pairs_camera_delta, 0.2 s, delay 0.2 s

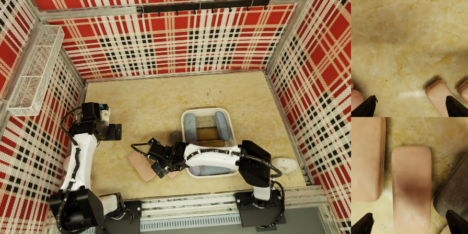R -44 202 917, -22 25 94, 71 -62 33, 91. L -289 71 895, 2 12 99, 100 -3 -2, 89. Camera 977, -2 -51 -86

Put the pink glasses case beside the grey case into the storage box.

R: position x=-28 y=-14 z=+38 rotation rx=-0.1 ry=+0.6 rz=+0.5 grip=-8 | L: position x=+0 y=+0 z=+0 rotation rx=+0.1 ry=+0.0 rz=+0.0 grip=-1
